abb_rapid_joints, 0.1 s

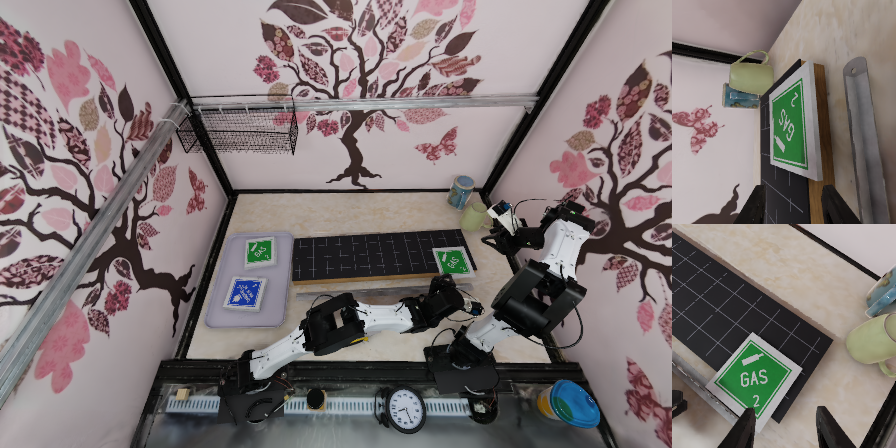R joints -48 87 78 -71 -44 -79, 283 -442 210, 60 37 -71, 56 -82 4, 43. L joints -80 141 105 10 -34 60, 204 -318 85, 69 -63 -37, -42 7 -90, 39. Camera -148 54 902, 61 -4 -79, -10 -99 -3
T_ROB_R: MoveAbsJ [-47.9,87.1,78.1,-71.3,-43.5,-79.2], vmax, fine, tool0;
T_ROB_R: g_MoveTo 43.3;
T_ROB_L: MoveAbsJ [-80.2,141.5,104.7,10.2,-34.4,60.1], vmax, fine, tool0;
T_ROB_L: g_MoveTo 38.7;

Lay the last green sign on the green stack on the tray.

T_ROB_R: g_MoveTo 44.0;
T_ROB_L: MoveAbsJ [-79.8,148.1,113.5,11.5,-30.6,61.3], vmax, fine, tool0;
T_ROB_L: g_MoveTo 39.6;
